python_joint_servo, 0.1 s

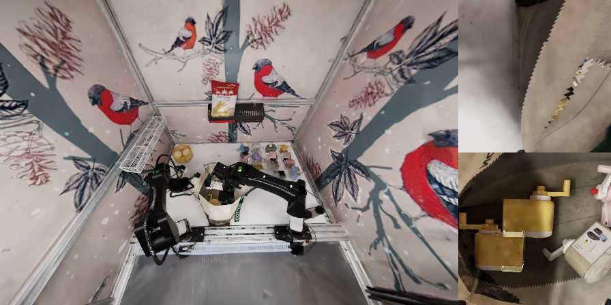R joints 67 110 112 -74 -5 -16, 160 88 212, 2 30 -95, 99 -13 -2, 89. L joints 21 71 58 -73 37 18, 222 281 174, 25 -53 -81, -5 -84 54, 10. Camera -120 59 884, 65 -1 -76, -2 -100 0
right.servo_j([1.162, 1.922, 1.950, -1.297, -0.089, -0.271])
right.gripper.move(0.089)
left.servo_j([0.358, 1.233, 1.015, -1.275, 0.639, 0.313])
left.gripper.move(0.010)

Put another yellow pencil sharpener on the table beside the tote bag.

right.servo_j([1.145, 2.005, 1.851, -1.116, -0.076, -0.271])
right.gripper.move(0.090)
left.gripper.move(0.005)
